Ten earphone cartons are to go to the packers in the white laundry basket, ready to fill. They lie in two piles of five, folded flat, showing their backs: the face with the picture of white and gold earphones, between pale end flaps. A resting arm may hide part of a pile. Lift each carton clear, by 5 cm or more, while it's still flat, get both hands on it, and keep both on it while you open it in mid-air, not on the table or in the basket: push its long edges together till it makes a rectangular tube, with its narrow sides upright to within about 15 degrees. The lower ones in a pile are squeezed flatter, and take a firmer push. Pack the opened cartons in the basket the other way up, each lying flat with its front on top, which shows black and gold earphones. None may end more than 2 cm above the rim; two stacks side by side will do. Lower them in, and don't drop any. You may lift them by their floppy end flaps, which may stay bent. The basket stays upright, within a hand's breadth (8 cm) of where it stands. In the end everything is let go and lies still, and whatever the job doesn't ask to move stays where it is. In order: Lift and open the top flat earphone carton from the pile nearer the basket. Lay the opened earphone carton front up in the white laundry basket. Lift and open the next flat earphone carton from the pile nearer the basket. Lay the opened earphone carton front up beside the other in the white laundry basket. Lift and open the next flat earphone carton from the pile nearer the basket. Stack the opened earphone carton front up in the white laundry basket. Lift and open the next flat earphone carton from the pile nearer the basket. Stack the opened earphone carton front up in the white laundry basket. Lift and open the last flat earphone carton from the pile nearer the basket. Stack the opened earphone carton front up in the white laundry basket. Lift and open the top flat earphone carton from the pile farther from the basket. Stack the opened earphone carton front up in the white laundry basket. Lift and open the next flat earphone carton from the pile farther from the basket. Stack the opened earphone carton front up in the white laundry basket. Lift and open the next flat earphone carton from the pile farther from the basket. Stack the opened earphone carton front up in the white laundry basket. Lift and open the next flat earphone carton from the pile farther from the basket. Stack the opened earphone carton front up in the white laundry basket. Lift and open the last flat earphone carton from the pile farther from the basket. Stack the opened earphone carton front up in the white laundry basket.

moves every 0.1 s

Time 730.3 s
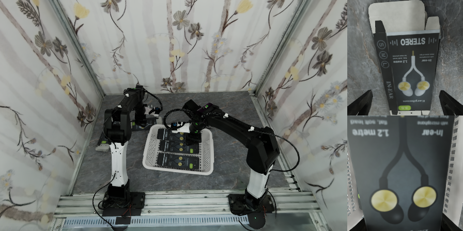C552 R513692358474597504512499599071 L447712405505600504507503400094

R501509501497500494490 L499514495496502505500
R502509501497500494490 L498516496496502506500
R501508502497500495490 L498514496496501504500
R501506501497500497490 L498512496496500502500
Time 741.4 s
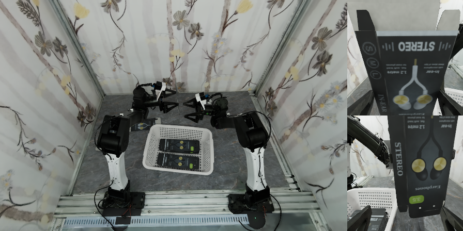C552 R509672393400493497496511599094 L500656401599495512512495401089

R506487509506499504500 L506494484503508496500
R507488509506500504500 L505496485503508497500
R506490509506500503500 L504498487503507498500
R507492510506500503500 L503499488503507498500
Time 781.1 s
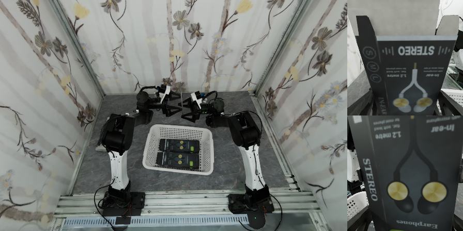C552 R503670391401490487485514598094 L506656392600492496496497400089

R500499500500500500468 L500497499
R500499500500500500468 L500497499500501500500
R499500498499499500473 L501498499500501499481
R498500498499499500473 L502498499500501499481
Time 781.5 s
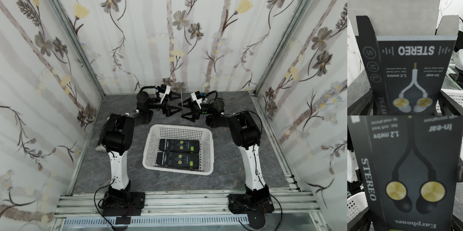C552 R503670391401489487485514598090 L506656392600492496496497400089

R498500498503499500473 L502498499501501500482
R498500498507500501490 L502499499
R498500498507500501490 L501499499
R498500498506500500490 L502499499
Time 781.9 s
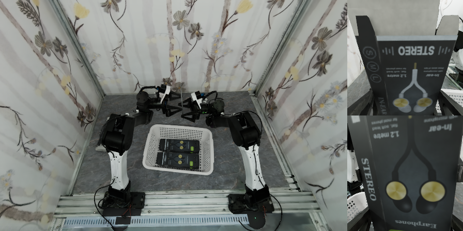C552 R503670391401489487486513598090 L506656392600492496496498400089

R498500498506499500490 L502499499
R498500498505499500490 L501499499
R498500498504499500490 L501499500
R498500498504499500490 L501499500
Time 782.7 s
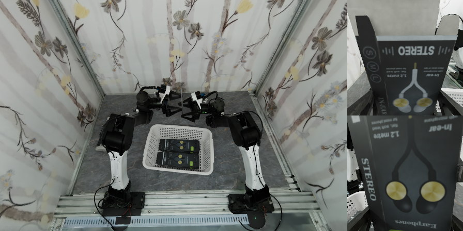C552 R503670391401489487486511598090 L506656392600492495495500400089

R498502498
R498502498
R498502498
R499502498
R499502498
R499502498 L501501500497500500490
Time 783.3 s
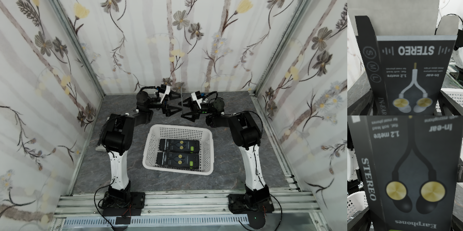C552 R503670391401489487486510599090 L506655392600492495495501400089

R499502499 L501501500497500500490
R499502499 L501501501497500500490
R499502499 L501501501
R501502501499500500476 L501501502499499499484
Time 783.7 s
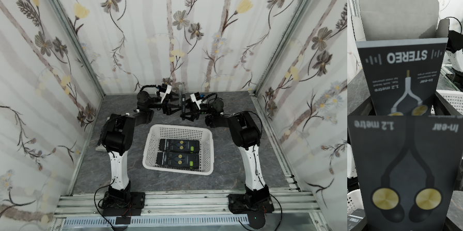C552 R502670389402490485484504599071 L507655391599492493493496400072

R503502504495501500492 L498503504502498499500
R503502504495501500492 L498503504503498499500
R503503504495501499492 L498504504503498499500
R502503504496501499490 L498504504503498500500
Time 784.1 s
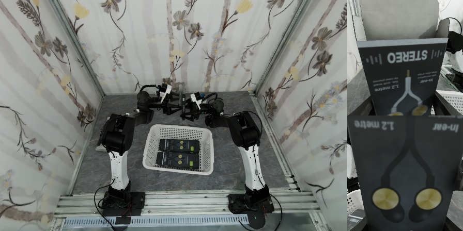C552 R502669389402490485484505599071 L507654391599492493493495400072

R502503504496501499490 L498504503503498500500
R502503504496501499490 L497504503503498500523
R502503503496501499490 L497504503502498500523
R501501501496502499490 L487505502501499500513
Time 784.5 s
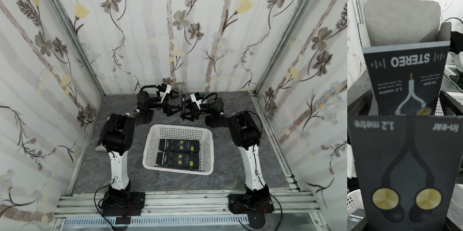C552 R502670389402490485484506599071 L507654392599491496496498400094

R500499500496503499490 L478507499499501502500
R498497495497505498490 L465512499494497504500
R497491491499507498490 L457515498489493506500
R495481488502509498490 L456517495487491507500
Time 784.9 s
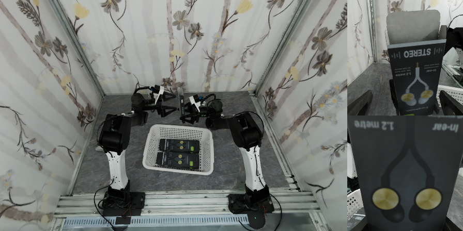C552 R502674388401493487486516598071 L496660396600493506506490401094

R495474488505510498490 L458510493491491506500
R495476490505510498490 L463507493493491506500
R497484491504510496490 L463514495492491506500
R498489491503510495490 L463519495491490506500
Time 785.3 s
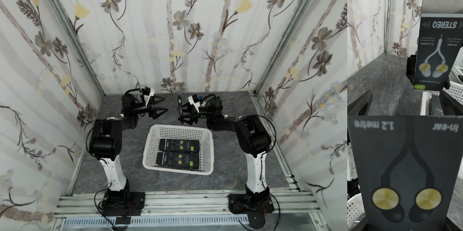C552 R500670384400497493493515599071 L483664397598500521521482404094

R499491489503510494490 L463520495491490506500
R500490487504510493490 L463520495491490506500
R501490486505510493490 L464520494492490506500
R501491486505509492490 L464520493492490506500
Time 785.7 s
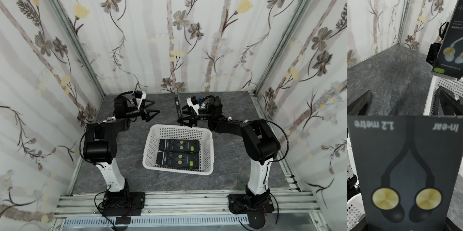C552 R499669379400504501501515599071 L470672399593509537538475411094

R503493486505509491490 L464521492491490506500
R504496486505508490490 L464520492491491506500
R505497485505508489490 L466519491491491506500
R505499485505507488490 L467519490491492507500
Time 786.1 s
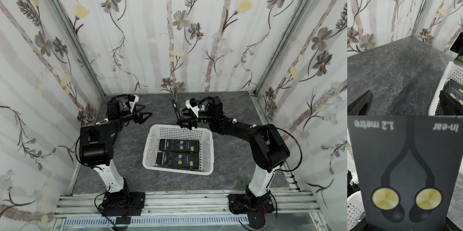C552 R500668376401514508509514599071 L457680400585520549553470421094

R506500484505506487490 L467519489490492507500
R507501484504505487490 L470516489491493507500
R509503484504505485490 L468514490490493507500
R510504483504505484490 L467511492490492508500
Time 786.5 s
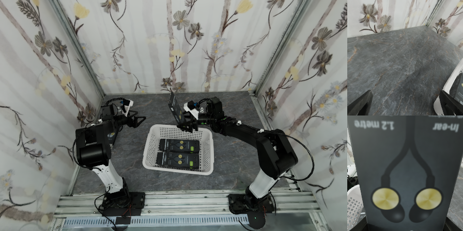C552 R501670372404527512516512598071 L445690399575535555565466433094

R509502484505504485490 L471505493492494507500
R509501484505503484490 L470506493491493508500
R510501485506502482490 L469509492489493508500
R509497488506502485490 L474506493490495506500
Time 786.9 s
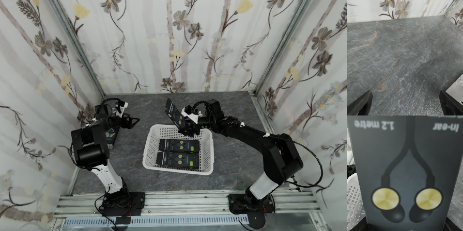C552 R502675367411543514520510597070 L434695399564549559576468444094

R511496488506501483490 L472508493488494507500
R512498487505501481490 L470513492485493508500
R510496490506500485490 L478511492487495505500
R511498489505499484490 L475511490486495506500
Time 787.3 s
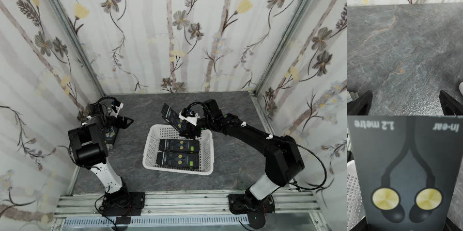C552 R504678364420558514522507597070 L423699398553564556584471455094

R513501488504499482490 L473511489484494507500
R513502489503498479490 L468510489481493509500
R513505489502497477490 L467510487479492510500
R514512490500497476490 L470510485478492509500
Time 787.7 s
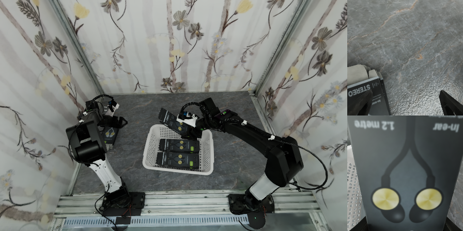C552 R506678361432572514521501598070 L412703397538579548591476467094

R516519490498497474490 L474510482478492508500
R517523490497497474490 L477509482478493507500
R516520491497497474490 L479507482479493507500
R515517493497496476490 L482504483480493506500
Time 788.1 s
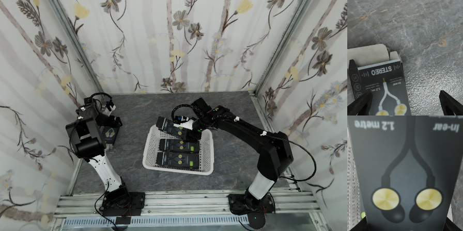C552 R509685359451587509519501598070 L403706394524591533596483477094

R515515494498496478490 L484503482481493506500
R515513495498496480490 L488502483481493505500
R514512495498496482490 L490502484482493504500
R510506496499496487490 L496501486487494501500
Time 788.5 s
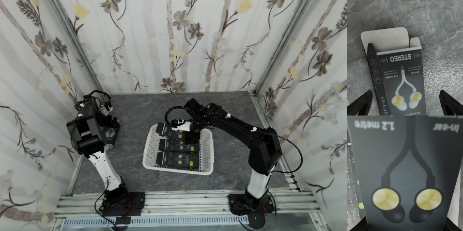C552 R511690359468595504517501599070 L395708392511598519598492484094

R509505496499496489490 L499501486488494500500
R508504497499497490490 L501500488489494500500
R506503498500497492490 L502498492491494499500
R506504498500496492490 L503500493491494500500
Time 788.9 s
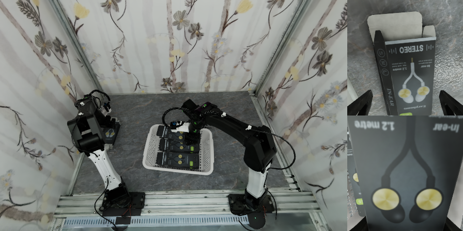C552 R513693359476597502516502599070 L392708389505599509599496488094

R506504498500496491490 L504501492490493500500
R505501499500496493490 L506500493492494499500
R504502499500496494490 L507502494493494498500
R505502498500496494490 L507503493493493498500
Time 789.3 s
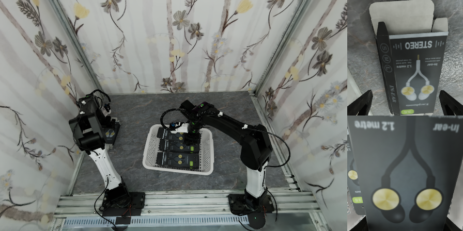C552 R513694359482598502515501599070 L391710388501600502600500491094

R504500498500497495490 L508501496495494497500
R503499498500497496490 L509500497497495496500
R503498498500497498490 L510498497498496496500
R503497498501497499490 L511497498499496495500
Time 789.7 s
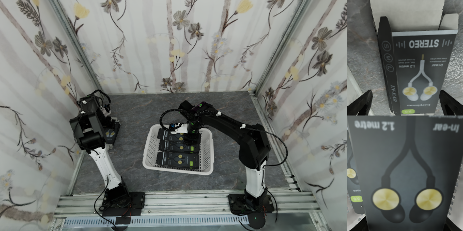C552 R514695359485599501514501599070 L390711387499600499600501493094

R502497498 L511497499499496495500
R502497498 L511497499500497495500
R502497498 L510498500500497495500
R502497498 L509499500500498495500
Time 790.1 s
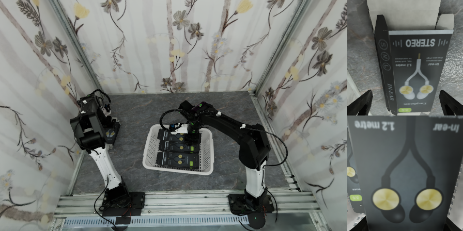C552 R514695359486599501512501599070 L392710387501600498600499495094

R501497498 L506499500500499497500
R501497498 L503499500
R500497499
R500497499
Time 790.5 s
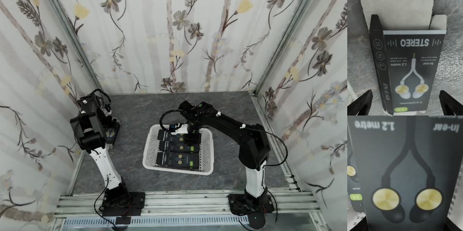C552 R514695359486599501511501599070 L393710387503600498600497496094

R501497500
R501497500
R500497500
R501498500
R500499500
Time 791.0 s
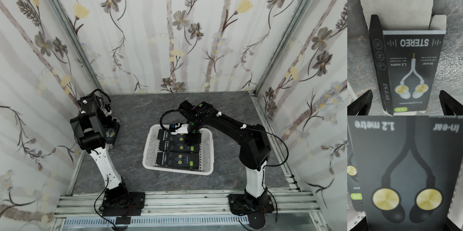C552 R514695359486599502511500599070 L393710387503600498600497496094

hold
hold
hold
R500512500 L500502500
R500521500499501499490 L501504500
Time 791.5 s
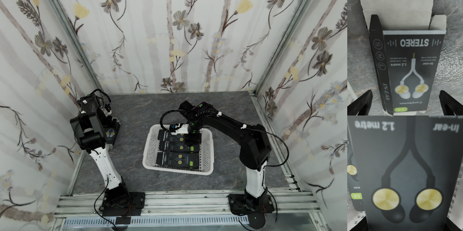C552 R515696358486599501511501599070 L393710387503600498600497496094

R500526500 L501505500
R497524503 L502506500
R496518505 L502506499
R495516505 L501507499
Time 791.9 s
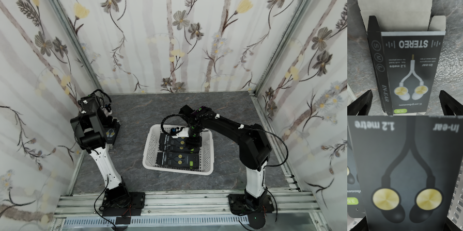C552 R516701357487599500511502599070 L393710387503600498600497496094

R495515505 L501508499
R496517504 L500508499
R497516503 L500510499
R497514503 L500511499
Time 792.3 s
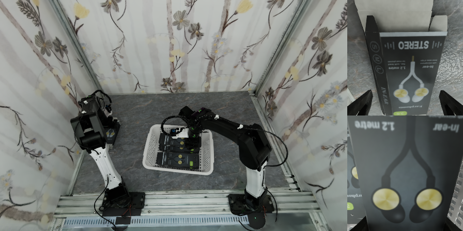C552 R515704358486599501511501599070 L394712387503600499600497496094

R497514503 L500514499
R498514502 L500515499
R498513502 L500512499
R498512501 L500509500
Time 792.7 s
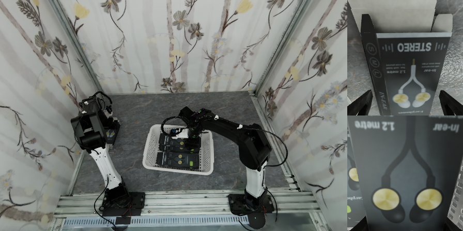C552 R515704358486599501511500599070 L394713387503600499600497496094

R498511502 L500508499
R499511501 L500507499
R499511501 L500507499
R499511501 L500507498
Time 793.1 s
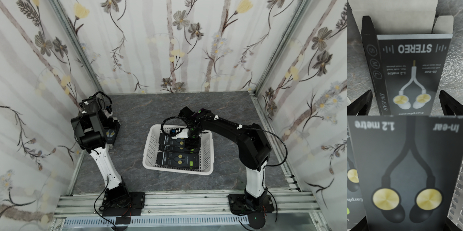C552 R515705359485599502511500599070 L393714387503600499600497495094

R500509500 L500506498
R500506500 L500504498
hold
hold
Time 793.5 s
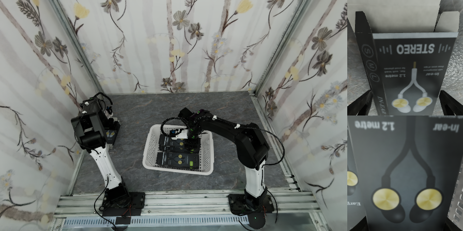C552 R515707359486599501512501599070 L394715387503600498600497496094

hold
hold
hold
R500500500500500499514 L501500500500500500493
R500499500500500499510 L501500500500500500493
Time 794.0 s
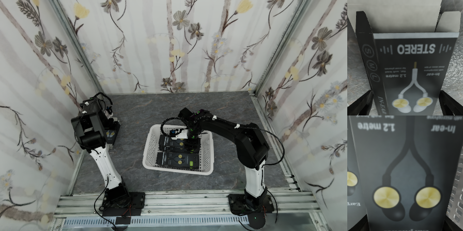C552 R515707359487599501512501599077 L394715387503600498600497496090

R500499500500500500507
hold
R500498501
R500498501
R500489500
R500480500
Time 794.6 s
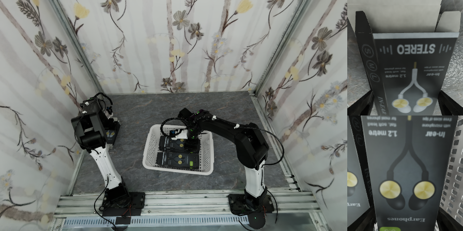C552 R515707358487599501512501599080 L394716387503600498600497496089

R499468501503500503500 L500491500501500500500
R499459502505501506500 L500481500503501499500
R500454500508502511500 L506471502508503498500
R499447501511503516500 L511460504514506496500
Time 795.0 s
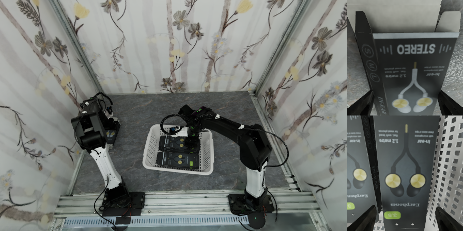C552 R514699359483598505512497599080 L394714387504600499600496495089

R497446503513504521514 L523444508521509495500
R496452503512504523514 L532435513526512494500
R495463506509504522509 L536438516526513494500
R493469508508504521500 L538446516525513494500
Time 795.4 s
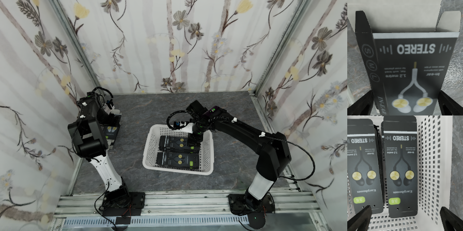C552 R514687358467593516517489598094 L403698388509598518599494486089

R491472508508503520500 L536454514522512493500
R492478506506501515500 L524467510516508495500
R492476507506501516500 L525466511516508495500
R492475509506501518500 L528463510518509494500
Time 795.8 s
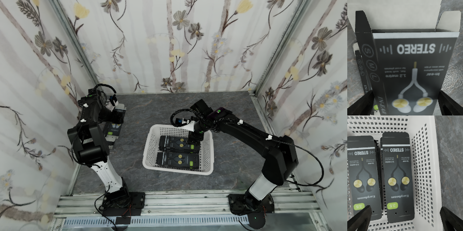C552 R513683360457588520520488597094 L411691390515594529597491478089

R494474508507501519500 L535458510520510493500
R493472509507501521500 L539452510522511492500
R491471509507501522500 L540451511523511492500
R490473510507500522500 L539455510521511491500
